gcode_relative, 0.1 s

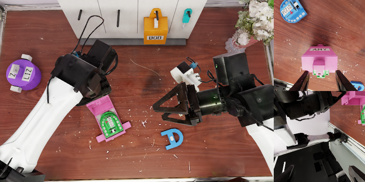R 242 -68 313, -13 95 -30, -14 -31 -94, 90. L 330 128 165, 8 6 -99, 41 -91 -2, 46. Camera 159 2 859, 24 -1 -97, -2 -100 1

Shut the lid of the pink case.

T1 G91 G1 X0.0 Y0.0 Z0.0 A0.0 B0.0 C0.0 S90.5
T2 G91 G1 X0.3 Y0.7 Z-4.0 A0.1 B-0.4 C0.3 S46.1
